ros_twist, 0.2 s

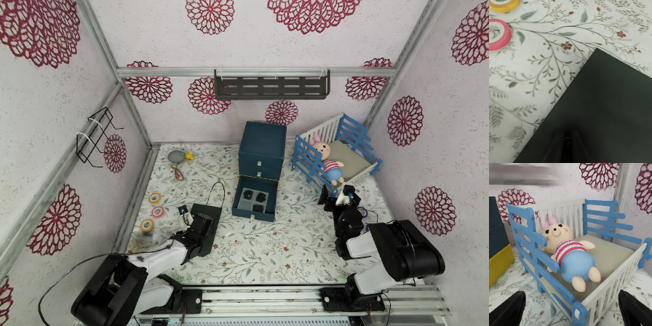R 357 -311 143, 99 -15 -4, -15 -99 -1, 94. L 252 275 22, 63 27 -73, 40 -92 0, 6. Camera -116 62 882, 64 -1 -77, -1 -100 0

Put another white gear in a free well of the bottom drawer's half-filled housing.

right_twist: {linear: {x: 0.000, y: 0.000, z: 0.000}, angular: {x: 0.00, y: 0.00, z: 0.00}}
right_gripper: {position: 0.094}
left_twist: {linear: {x: 0.035, y: -0.020, z: 0.097}, angular: {x: -0.18, y: -0.37, z: 0.01}}
left_gripper: {position: 0.000}
